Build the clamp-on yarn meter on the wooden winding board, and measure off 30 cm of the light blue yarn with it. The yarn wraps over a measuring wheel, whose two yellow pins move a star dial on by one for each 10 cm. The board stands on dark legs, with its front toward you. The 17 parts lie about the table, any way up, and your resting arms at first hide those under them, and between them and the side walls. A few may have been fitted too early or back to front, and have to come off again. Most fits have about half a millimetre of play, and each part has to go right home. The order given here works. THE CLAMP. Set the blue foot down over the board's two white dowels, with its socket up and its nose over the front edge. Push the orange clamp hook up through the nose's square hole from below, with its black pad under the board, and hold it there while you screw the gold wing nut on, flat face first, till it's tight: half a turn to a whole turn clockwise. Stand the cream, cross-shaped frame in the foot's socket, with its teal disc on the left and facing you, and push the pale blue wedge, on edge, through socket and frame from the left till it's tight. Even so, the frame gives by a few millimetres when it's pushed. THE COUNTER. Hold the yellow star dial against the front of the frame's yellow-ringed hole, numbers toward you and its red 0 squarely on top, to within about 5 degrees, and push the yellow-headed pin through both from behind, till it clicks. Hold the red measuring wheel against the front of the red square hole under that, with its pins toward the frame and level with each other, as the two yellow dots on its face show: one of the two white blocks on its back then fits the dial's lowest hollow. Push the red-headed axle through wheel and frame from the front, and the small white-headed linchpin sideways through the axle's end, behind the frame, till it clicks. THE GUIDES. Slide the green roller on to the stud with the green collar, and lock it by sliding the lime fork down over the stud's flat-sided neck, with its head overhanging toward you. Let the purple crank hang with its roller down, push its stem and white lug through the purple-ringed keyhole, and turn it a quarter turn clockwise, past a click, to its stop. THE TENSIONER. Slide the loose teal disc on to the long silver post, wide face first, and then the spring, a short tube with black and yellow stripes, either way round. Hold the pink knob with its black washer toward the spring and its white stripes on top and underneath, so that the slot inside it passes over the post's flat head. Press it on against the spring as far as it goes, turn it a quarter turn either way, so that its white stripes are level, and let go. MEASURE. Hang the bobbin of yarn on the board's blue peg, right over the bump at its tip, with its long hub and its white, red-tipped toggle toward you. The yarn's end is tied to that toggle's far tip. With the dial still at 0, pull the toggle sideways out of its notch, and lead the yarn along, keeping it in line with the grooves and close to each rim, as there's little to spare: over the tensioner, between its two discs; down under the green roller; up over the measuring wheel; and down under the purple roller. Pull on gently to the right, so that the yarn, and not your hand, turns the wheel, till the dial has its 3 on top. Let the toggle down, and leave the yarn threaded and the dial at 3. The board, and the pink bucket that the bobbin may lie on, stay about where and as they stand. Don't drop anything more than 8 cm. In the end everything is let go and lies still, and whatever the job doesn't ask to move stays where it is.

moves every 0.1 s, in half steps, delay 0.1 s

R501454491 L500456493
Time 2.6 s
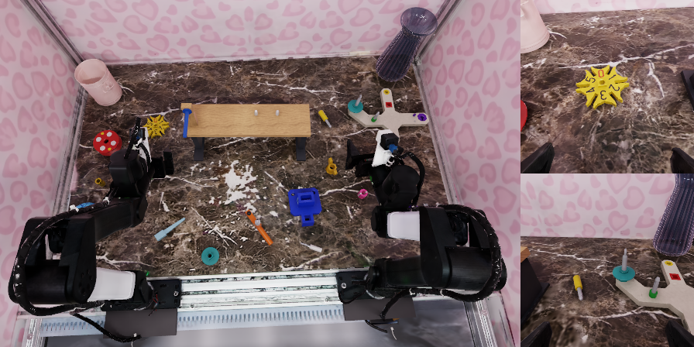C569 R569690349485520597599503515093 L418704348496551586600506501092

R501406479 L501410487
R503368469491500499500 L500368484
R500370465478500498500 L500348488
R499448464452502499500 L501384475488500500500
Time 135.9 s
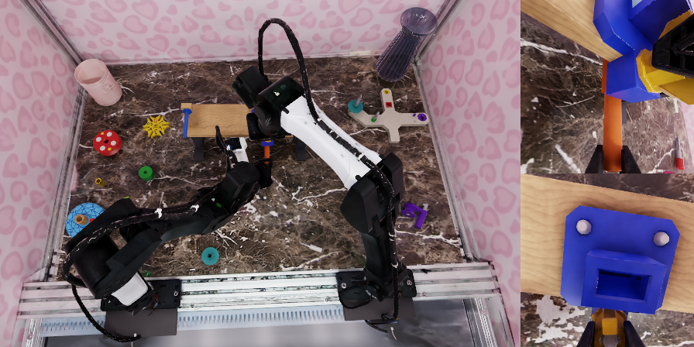C569 R501685350498597525599499512024 L502699336547548574572431499013

R503498499502558501490
R503498499503558502490
R503498499503560502490
R503498499503552502490
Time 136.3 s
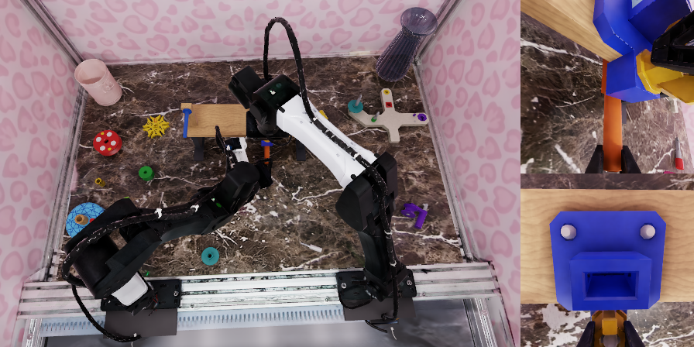C569 R501685350502597525600499497024 L502699336547548574572431499013

R503498499503544502490
R501500498503536502490
R501498498503532502490
R501498498503532502490
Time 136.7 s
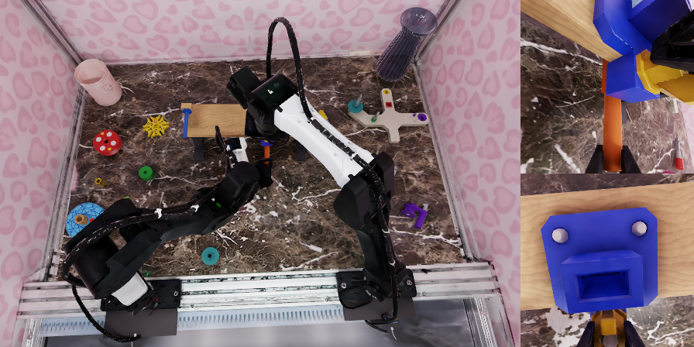C569 R501685350503597524600499492024 L502699336547548574572431499013

R501498498503532502490 L505504503
R500500500500500500490 L500500500
R500500500500500500490
L498500499
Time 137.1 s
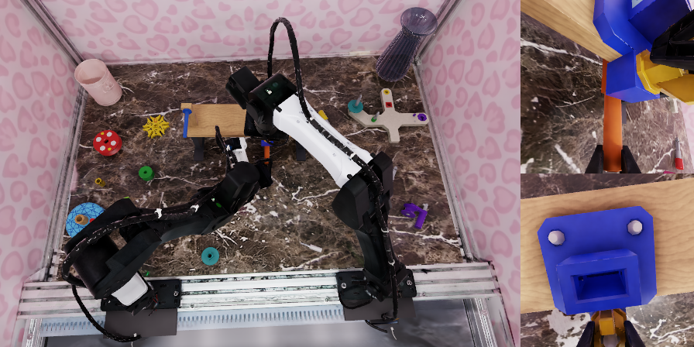C569 R501685350504597524599498488024 L502699336547548574572431499013

L498500496
L496500495
L494500494
L494500491
L492500490
L490500489
L490500489
R500500500500500500518 L492500490500500500516
R500500500500500500518 L490500489500500500516
R500500500500498500513 L490502489500500500513
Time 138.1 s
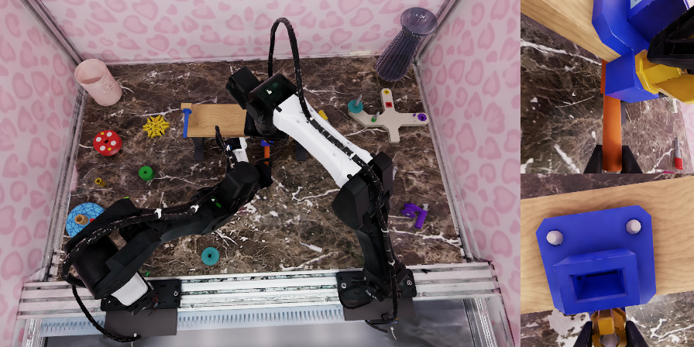C569 R502685350505597524599498486040 L503697336549546574571429497028

R496500502 L487514490495498504500
R495500504502494501500 L491518492492498505500
R495500504502494501500 L493520493492498505500
R498500503 L480508476492498505500
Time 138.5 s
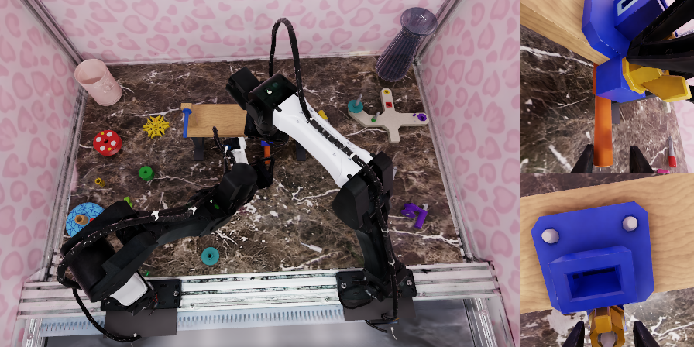C569 R502685349505597524599498486040 L502696336549545575570429497028

L468498460492498505500
R499478502 L450498444493506512524
R499456502 L434512439490512520524
R498452503 L434552450484510530513
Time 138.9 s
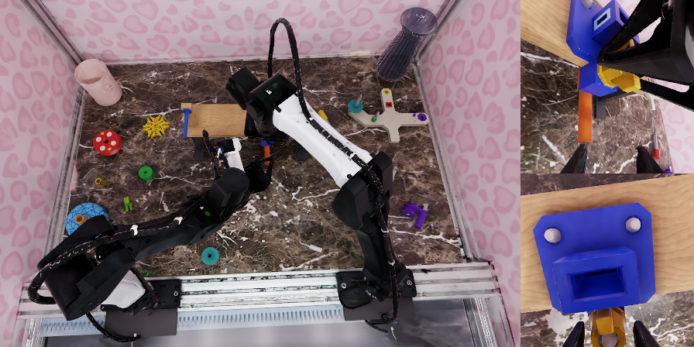C569 R501682350504597525599499488040 L499684330554537576566425490051

R523452497498500499526 L426584448478516543500
R553462490493498496526 L414598450478522552500
R560468490491500495513 L413598451476522551500
R574458494 L418592450477522549500
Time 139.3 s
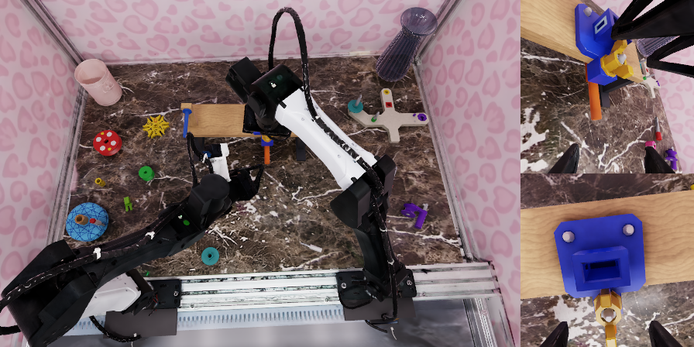C569 R503678350504597524599498490066 L489684325555541572572432483052

R588448495498500499500 L426592445477524549500
R595440490 L420598439474526550500
R572446493 L433596448473520544500
R571454494501496503500 L433594448473522544500
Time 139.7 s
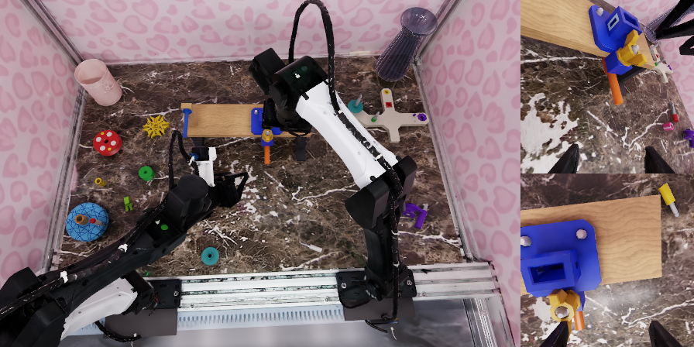C569 R517672350506597523599497489066 L481684321557546568577442475052

R575462496 L430596441473524544500
R586466496496494502500 L417594436474524547500
R568466497 L432588442472520542500
R571468503 L436588440471522541500
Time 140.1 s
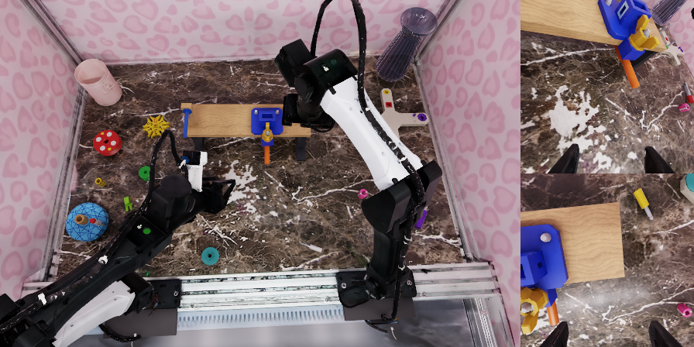C569 R529669351506598521599497490066 L473685317557552564581452466052

R573474507 L432592435470524542500
R583478511498494503500 L421588431468524544500
R565478509501494503500 L436582435470520538500
R567484517501494503500 L437584431467522539500
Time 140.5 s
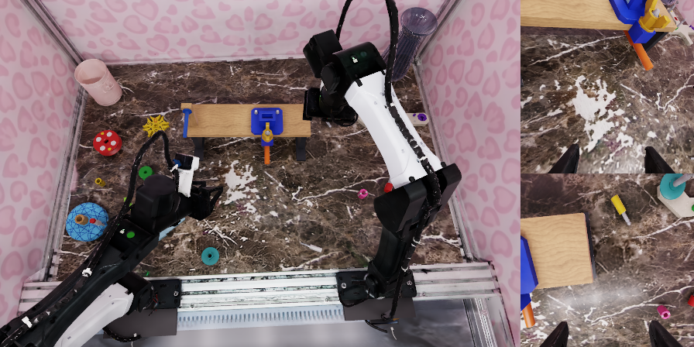C569 R541668354506598519599496490066 L465687313555559559584463459052

R566488522501492503500 L434582427465524537500
R572492528501492503500 L424576425467526539500
R558492524502494504500 L441568431469522532500
R557498533502494504500 L446562427468524530500
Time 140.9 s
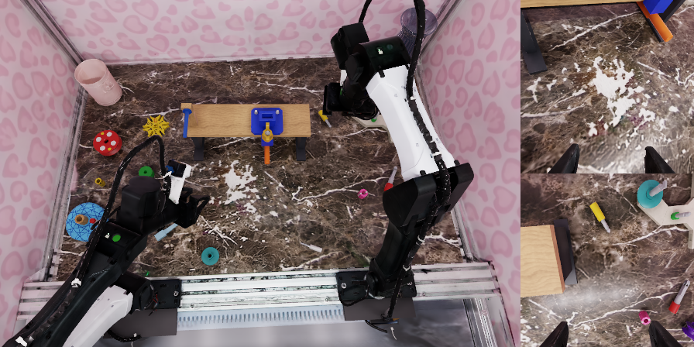C569 R552668357505598518600496492066 L456691309551567554584474453052

R555506541502492504500 L443558425470526531500
R560512551502492504500 L431552425470526531500
R548514544502494504500 L448546431471524524500
R555518545502494504500 L454548425469526523500
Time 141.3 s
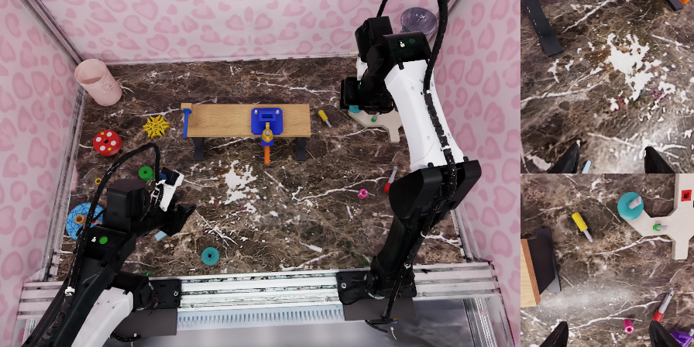C569 R561670362505598517600496494066 L447693305546574550583485446052

R555518545502494504500 L453550420468528525500
R561520554502492504500 L441550417468528525500
R546518544502494504500 L457544425470524519500
R550526540502494504500 L460546419468526518500
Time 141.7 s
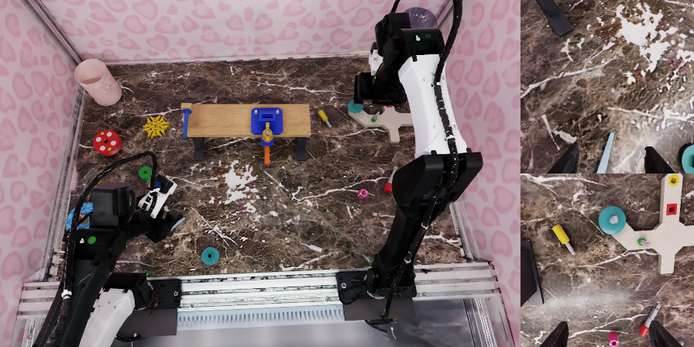C569 R570674369504598517600497496066 L438696301539580545579495439052

R552532538502494504500 L459550417468528518500
R557538549502494504500 L450552413468528518500
R542532542502494504500 L467546419467524512500
R545538541505496503500 L472548415468528511500
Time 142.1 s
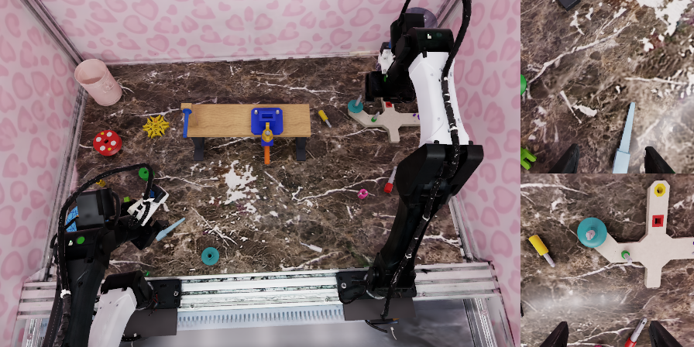C569 R580681374503599516600497498066 L429699296532585542572507431052

R544544539505496503500 L470552411466528510500
R553552544505496503500 L458558407464528513500
R539552536 L478556409463524508500
R541560537 L503546418463520499500
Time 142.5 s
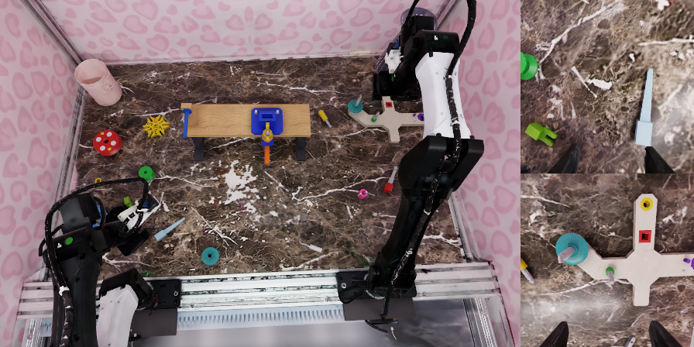C569 R586688378503599516600497500066 L420703293525589539565515426052

R543554540504498505500 L520536428466514491500
R547552545507498504500 L523530435466506486500
R539544540507498504500 L525530436465500484500
R536540534507498504500 L525530436464498483500
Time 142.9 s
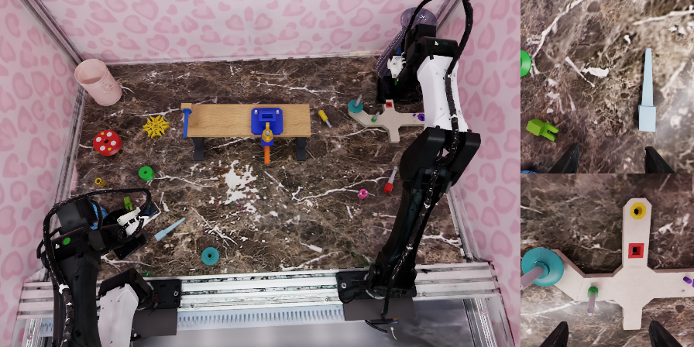C569 R592697382503599515600497500066 L420703292524589538559518421052

R530530532507498504500 L525530436464496483500
R528526531508498502500 L524526442467496485500
R523524528507498504500 L522518452473498486500
R521524522505500503500 L518510462480498490500
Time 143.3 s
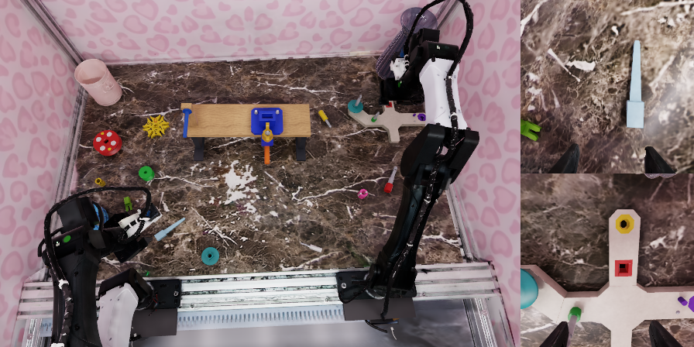C569 R596702385502599516600497502066 L421706288527591530560509421052

R520520521505500503500 L513506471485498493500
R518516520505500503500 L510502480490500494500
R516514517 L506500487493500496500
R516514517 L503500495
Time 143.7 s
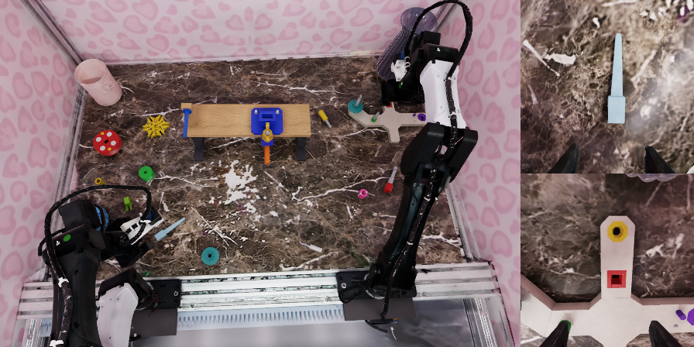C569 R598705387502599517600497503066 L423707284530592525561501421052

R516514517
R514512516 L500498504
R510508511 L500498504
R509504508 L500498504
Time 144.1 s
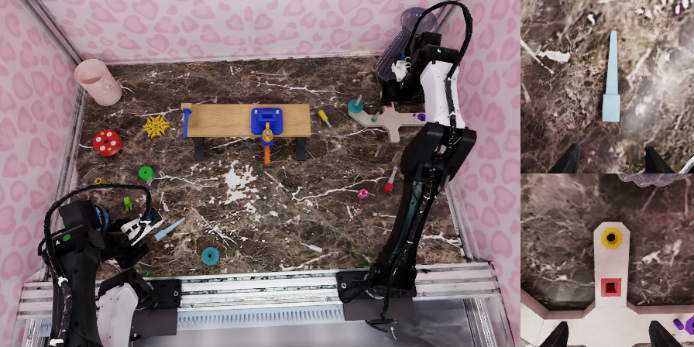C569 R599707388502598517600497503066 L423708284530592523561500421052

R506502509 L500496504
R506502509 L500496504
R506502509 L500496504
R506502506 L500496504
